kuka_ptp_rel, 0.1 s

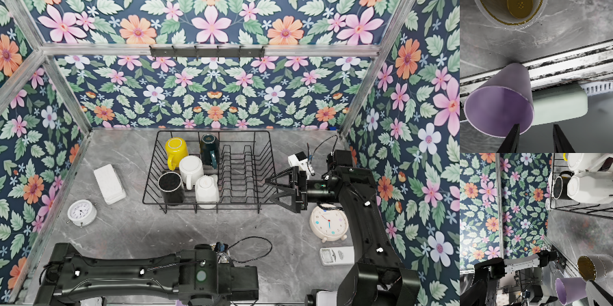R joints -8 78 69 -70 -77 6, 260 -176 283, 17 96 -24, 5 -25 -97, 94. L joints -88 100 95 -83 -1 -73, 20 -17 171, 2 -2 -100, -26 -97 1, 34. Camera -115 -57 900, 63 -1 -78, -1 -100 1

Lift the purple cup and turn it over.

R: GRIP(94.8)
L: PTP_REL {A1 -0.20, A2 0.22, A3 -0.42, A4 0.20, A5 0.08, A6 -0.09}
